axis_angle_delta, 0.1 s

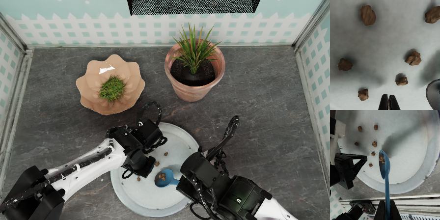R 163 -81 160, 22 41 -88, -46 -75 -47, 4. L 232 50 40, -8 -11 -99, -48 -87 13, 0. Camera 58 -34 916, 40 1 -91, 0 -100 -1

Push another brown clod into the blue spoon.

right position: 0.6 0.6 0.2; rotation: 0.76 -0.47 0.45 3.2; gripper: 0.0
left position: 0.9 -0.2 -0.4; rotation: -0.37 -0.41 -0.84 1.5
